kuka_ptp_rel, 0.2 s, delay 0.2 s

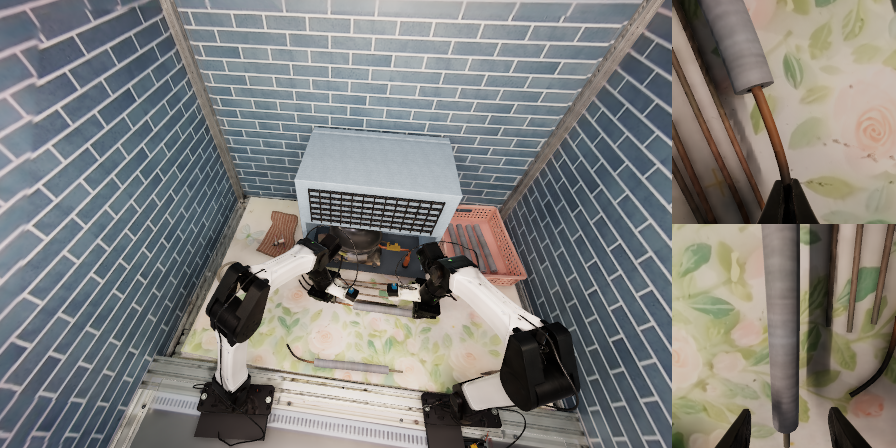R joints 17 87 62 -62 -9 -67, 248 -203 108, 0 17 -99, 99 -11 -2, 51. L joints -33 112 82 -58 21 83, 277 55 75, -17 -31 -93, -89 45 1, 5. Camera -92 29 906, 64 3 -77, 4 -100 0

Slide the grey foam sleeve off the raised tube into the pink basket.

R: PTP_REL {A1 0.00, A2 -0.05, A3 0.12, A4 -0.05, A5 0.01, A6 0.02}
R: GRIP(52.5)
L: GRIP(0.0)
